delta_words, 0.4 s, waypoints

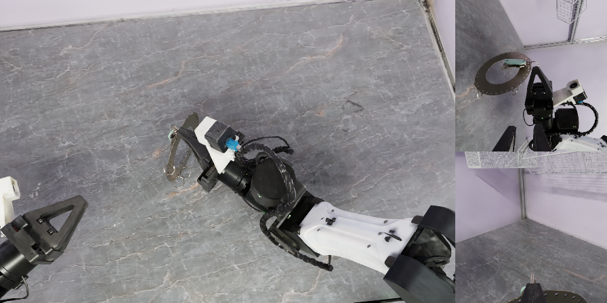R -74 559 222, -81 -1 59, 59 3 80, 2. L -234 543 99, 68 13 73, 22 -98 -2, 14. Camera 741, 0 94 33, 100 0 0

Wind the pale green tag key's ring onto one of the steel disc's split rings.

R right 31 down 41 near 4 tipnear 2 cw 3 tipright 5 close 2 L right 2 down 3 near 2 tipnear 1 cw 1 close 1
